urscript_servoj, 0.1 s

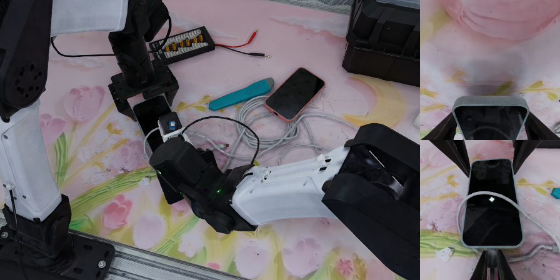R joints 72 117 62 12 25 20, 213 149 41, 59 50 -64, 65 -76 0, 9. L joints -9 106 70 -54 6 -48, 317 239 42, -5 -12 -99, 65 -76 6, 74. Camera -126 -15 720, 50 15 -85, 26 -96 -1
servoj([1.2623, 2.0501, 1.0845, 0.2117, 0.4368, 0.3501]) # right
rq_move(228) # right
servoj([-0.1490, 1.8539, 1.2176, -0.9505, 0.1006, -0.8400]) # left
rq_move(41) # left

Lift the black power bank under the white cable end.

servoj([1.2656, 2.0119, 1.0608, 0.2286, 0.4097, 0.3334]) # right
rq_move(255) # right
servoj([-0.1613, 1.8599, 1.2302, -1.0241, 0.0969, -0.8974]) # left
rq_move(163) # left
